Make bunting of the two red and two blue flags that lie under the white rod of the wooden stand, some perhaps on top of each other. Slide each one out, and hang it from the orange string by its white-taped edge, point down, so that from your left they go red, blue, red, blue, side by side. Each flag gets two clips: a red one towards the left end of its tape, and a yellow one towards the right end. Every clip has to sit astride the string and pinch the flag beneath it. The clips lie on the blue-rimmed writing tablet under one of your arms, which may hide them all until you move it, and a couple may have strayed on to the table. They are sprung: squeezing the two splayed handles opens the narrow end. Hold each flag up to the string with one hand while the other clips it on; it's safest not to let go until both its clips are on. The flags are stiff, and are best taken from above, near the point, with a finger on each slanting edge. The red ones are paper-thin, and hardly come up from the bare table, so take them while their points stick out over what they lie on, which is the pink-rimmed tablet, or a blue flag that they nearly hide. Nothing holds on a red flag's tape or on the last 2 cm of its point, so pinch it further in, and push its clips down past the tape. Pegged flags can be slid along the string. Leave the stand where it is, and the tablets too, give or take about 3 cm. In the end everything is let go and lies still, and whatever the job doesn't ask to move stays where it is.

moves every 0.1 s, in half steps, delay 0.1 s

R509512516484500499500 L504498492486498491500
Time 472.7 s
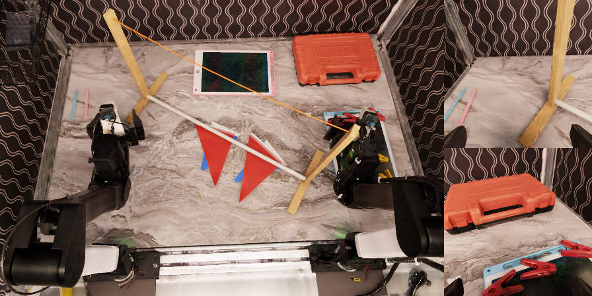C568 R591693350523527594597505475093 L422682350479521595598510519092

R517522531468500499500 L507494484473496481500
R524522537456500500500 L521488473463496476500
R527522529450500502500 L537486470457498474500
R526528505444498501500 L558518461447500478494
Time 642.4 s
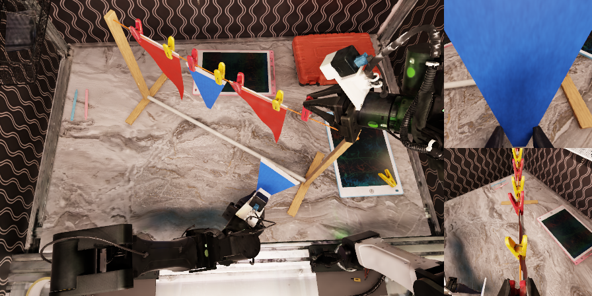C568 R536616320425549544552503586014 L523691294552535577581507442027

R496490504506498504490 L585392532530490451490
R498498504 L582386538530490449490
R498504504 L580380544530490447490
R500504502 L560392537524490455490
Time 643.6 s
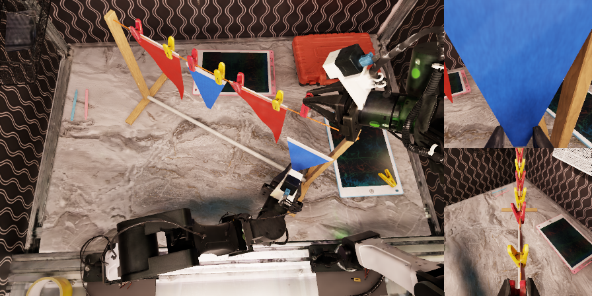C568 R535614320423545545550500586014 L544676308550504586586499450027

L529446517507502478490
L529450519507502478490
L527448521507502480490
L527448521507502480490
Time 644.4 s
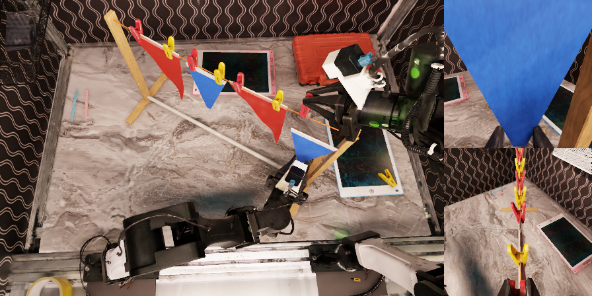C568 R535614320423546544550501586014 L547675313550501587587497450027

L520454507507504482490
L518454507507502482490
L518454507507502482490
L514458503507502482490
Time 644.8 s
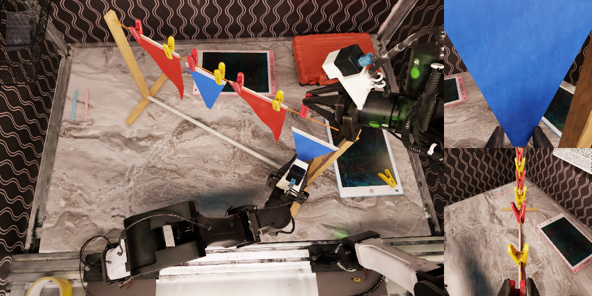C568 R535614320423546544550501586014 L548674313550500586586496450027

L508470500505502486490
L504484500502502492490
L502494500
hold
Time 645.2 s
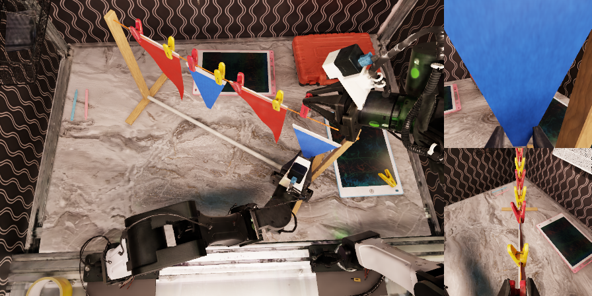C568 R535614320423546545550501586014 L549669313551495586585492449027

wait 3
R502494502 L496498506496498502490
R502490506 L494494510494500504490
R502490504 L491492512490500504505
R502492502 L489484512488500501500
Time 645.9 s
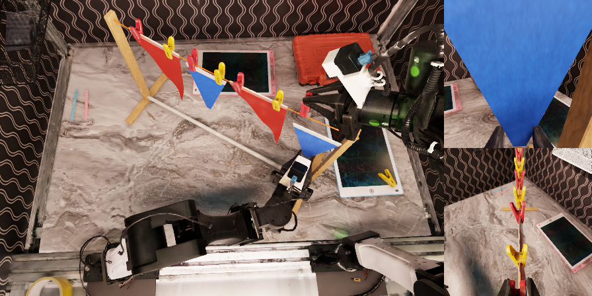C568 R535614321423546544551501586014 L549670314551496586586493449027

R502496498 L490472508490500498500
R502494498 L492466502494500496500
R502494500 L494468500496500494500
R502494500 L496474498498500494500
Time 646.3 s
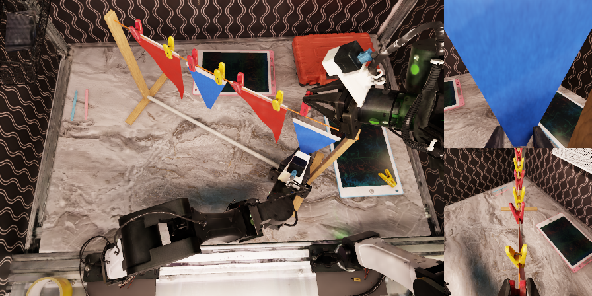C568 R535614321423546544551501586014 L548671316551501586586493449027

R500494500 L496474498498500494500
L494472498498500494500
L496472498498500494500
L496478498500500494500
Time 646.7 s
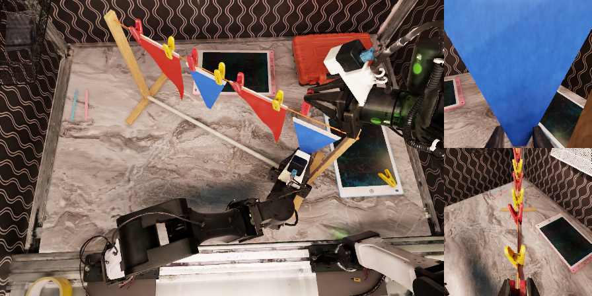C568 R536613321424546545551501586014 L548669316551501586586493449027

L498492500
hold
L500506500
L500506500
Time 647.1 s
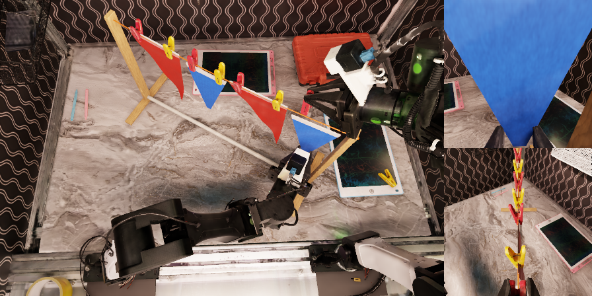C568 R536613321423546545551501586014 L548667316551500586586490449027

L500506500
L500506500
L500504500
L500504500
L500506500
L500506500
L500506500
L500506500
L500506500
L500506500
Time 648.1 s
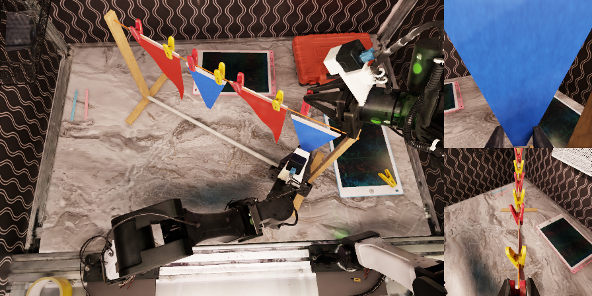C568 R536613321423546545550501586014 L548666316551500586586490449027

L500506500
R500508500 L500502502
R500516500 L500498504
R500530500 L500498504
R500540500
R500526500
R500518500508500502490
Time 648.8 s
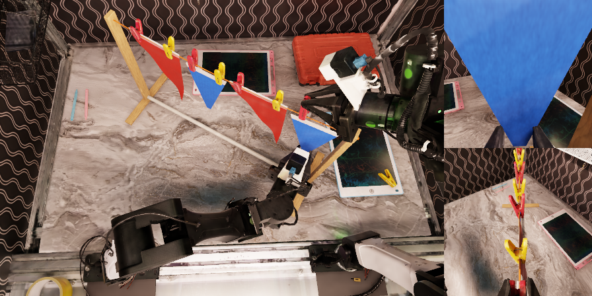C568 R536619321423548543550503586014 L548666316551500586586490450027

R500512502508500502490
R500516500506500500490
R500510502506500500490 L502496500
R500512502506500500490 L502494500
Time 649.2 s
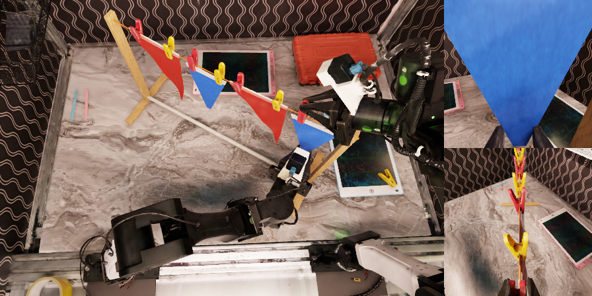C568 R536621321423547543550503586014 L548667316551501586586491449027

R500514500 L502492500
R500516500 L502492500
R500516500 L500494500
R500512500 L500496500
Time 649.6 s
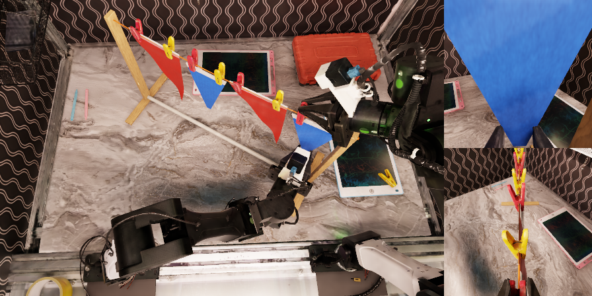C568 R535623321423547544550502586014 L548667316551501586586491449027

R500510500 L500496500
R500508498 L500496500
R500508498 L500496500
R500508498
R500508498
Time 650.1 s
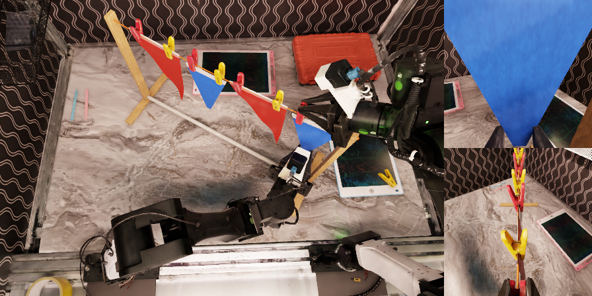C568 R535624321423546544550501586014 L548666316551501586586491449027

R500508498
R500508498
R502508498
R502508500
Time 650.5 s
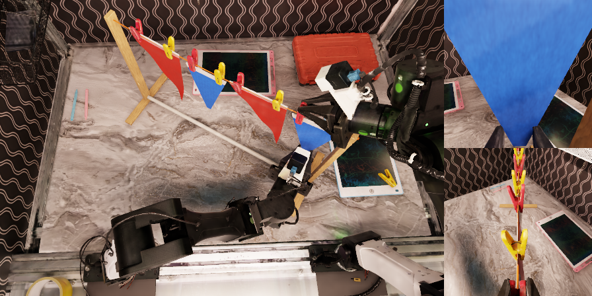C568 R535624321423545545550499586014 L548666316551501586586491449027

R502506500
R500506498
R502506498
R502502500
R502498500
R500498498496500500514
R502498498498500500507
hold
R500496500
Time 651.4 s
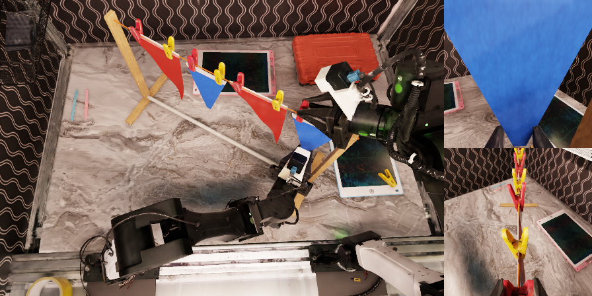C568 R535624321423545545550500586023 L548666316551501586586491449027

R500496500
R500496500
R500496500
R500496500498500500521
R500496500500500500521
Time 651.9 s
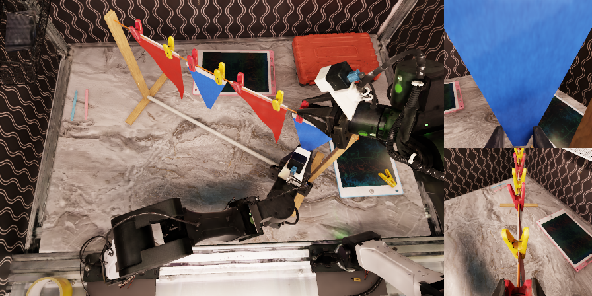C568 R536624321423546544550501586031 L548666316551500586586491449027

R500494502500500500511
R500488504
R498486504506500502500
R500490504506500502500
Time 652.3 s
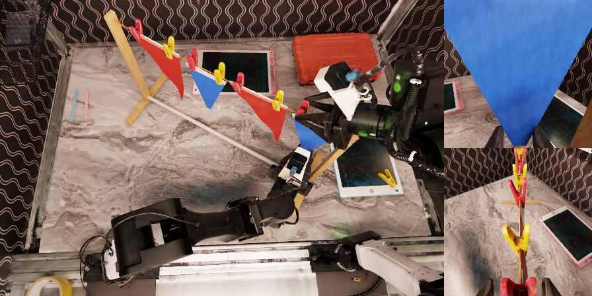C568 R536625321423547543550502586042 L548666316551500586586491449027

R500492504
R500492504
R498494502
R498494500
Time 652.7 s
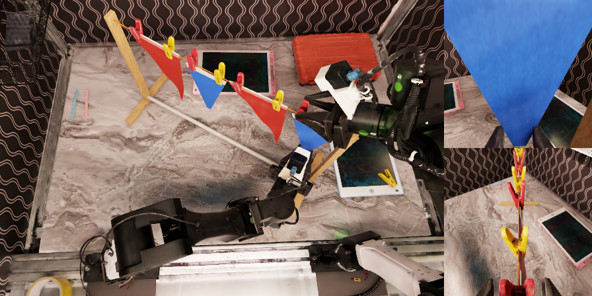C568 R536624321423547544550501586042 L548666316551500586586491449027

hold
hold
hold
hold
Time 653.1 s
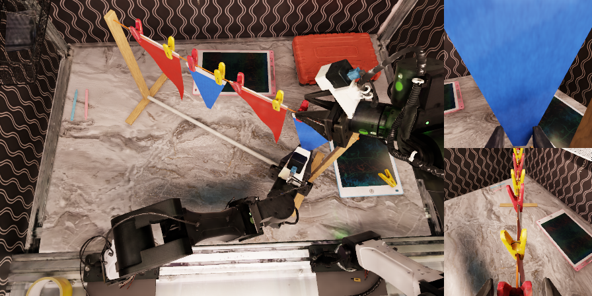C568 R536624321423546545550500586042 L548666316551500586586491449027

R514470501498502498500
R530440505494506496500
R543452532488512491500
R546494550481516487500
R536540548471514487500
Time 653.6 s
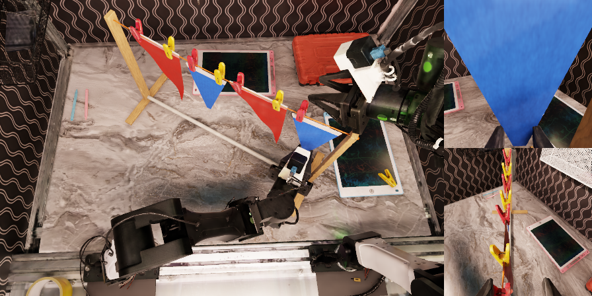C568 R540612325426544551555497583042 L548666316551500586586491449027

R538566550467516482500
R546566550471518481500
R554564554475520479500
R544552542481516481500
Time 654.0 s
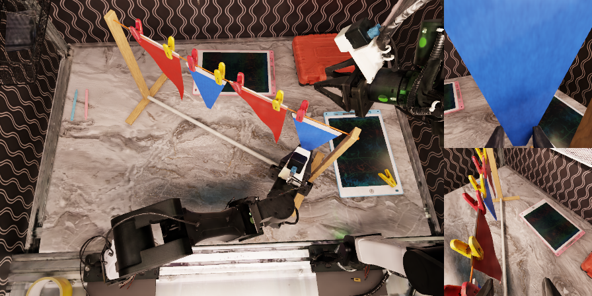C568 R547619335434556550563505578042 L548666316551500586586491449027

R546560536479516481500
R551566532477516479500
R560572539475518477500
R549562532479514479500
